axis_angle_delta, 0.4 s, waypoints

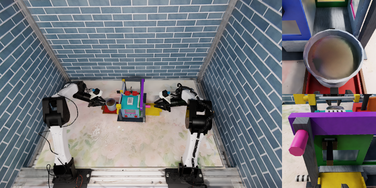R 384 -173 141, 5 96 -26, 100 -5 0, 24. L 429 190 101, -4 -86 -51, -100 5 -1, 29. Camera -120 -86 875, 63 1 -78, 0 -100 -2

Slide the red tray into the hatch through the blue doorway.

right position: 0.0 0.0 0.0; rotation: 0.99 0.04 -0.14 0.2; gripper: 2.4
left position: -0.2 -0.1 -0.8; rotation: -0.27 0.96 -0.10 0.7; gripper: 2.9
